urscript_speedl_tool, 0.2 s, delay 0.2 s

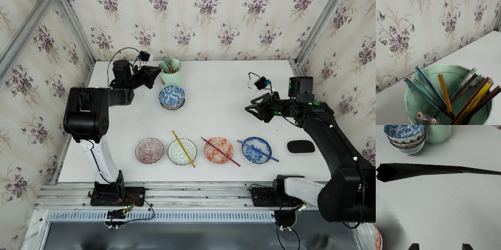R 231 631 471, -62 59 52, 65 1 76, 35. L -139 650 686, 67 19 72, 73 2 -69, 5. Camera 818, -1 85 52, 100 1 0

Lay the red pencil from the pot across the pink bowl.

speedl(in_tool([0.000, 0.000, 0.000, 0.00, 0.00, 0.00]), a=5) # right
rq_move(154) # right
speedl(in_tool([0.102, -0.002, -0.042, 0.08, -0.24, -0.10]), a=5) # left
rq_move(255) # left
